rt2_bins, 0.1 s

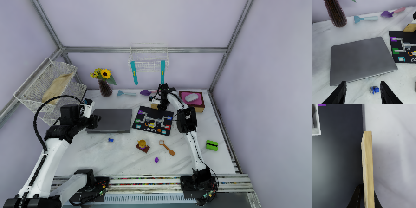R 519 -98 20, 16 30 -94, 96 -28 7, 11. L 298 281 235, 73 -16 -67, -22 -98 0, 48. Camera -130 -54 881, 63 -1 -78, -1 -100 1

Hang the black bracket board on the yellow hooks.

0 128 128 128 128 128 128 226 128 128 128 128 128 128 121
